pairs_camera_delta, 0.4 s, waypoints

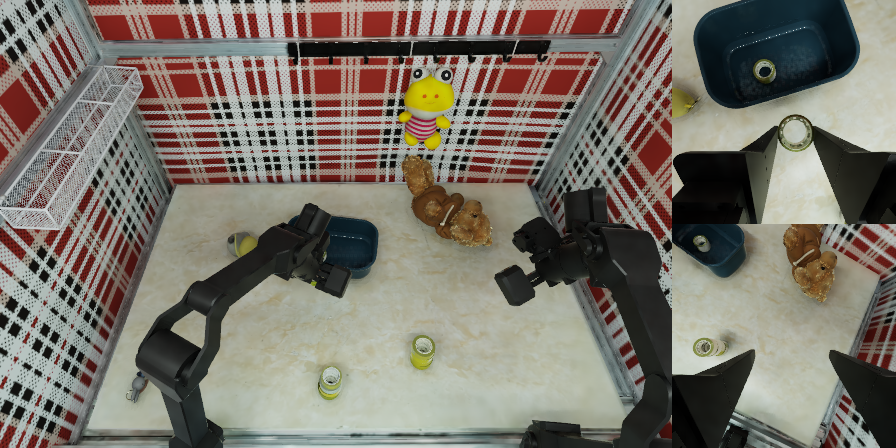R 362 93 765, -12 24 96, 88 -42 21, 86. L -50 119 909, 16 32 93, 90 33 -27, 36. Camera 877, -1 -64 -77

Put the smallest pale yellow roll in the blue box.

R: position x=+0 y=+0 z=+0 | L: position x=+52 y=-104 z=+8 rotation rx=+0.3 ry=-0.2 rz=-0.2 grip=-5
